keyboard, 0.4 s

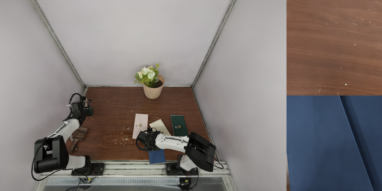R 57 888 245, 4 98 17, 99 -6 9, 55. L -434 775 497, -13 66 74, 98 0 17, 0. Camera 903, 0 77 63, 100 1 0

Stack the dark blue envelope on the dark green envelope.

R> d2 r5 w3 x4 L> d12 s3 e2 j2
